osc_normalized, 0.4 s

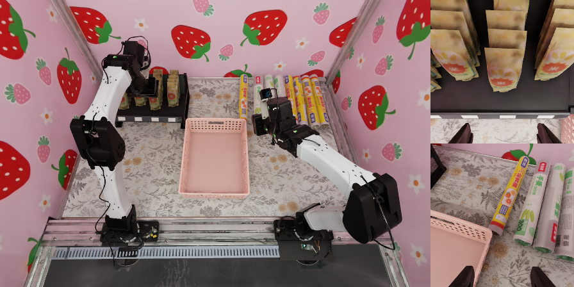R 362 -165 192, 78 20 -60, 26 -97 1, 54. L 478 265 198, 39 -1 -92, -5 -100 -1, 60. Camera -167 -3 889, 51 1 -86, -1 -100 -1

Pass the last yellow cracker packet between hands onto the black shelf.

[0.000, 0.000, 0.000, 0.000, 0.000, 0.000, -0.13, -0.361, 0.050, 0.027, -0.030, -0.480, -0.008, -0.50]
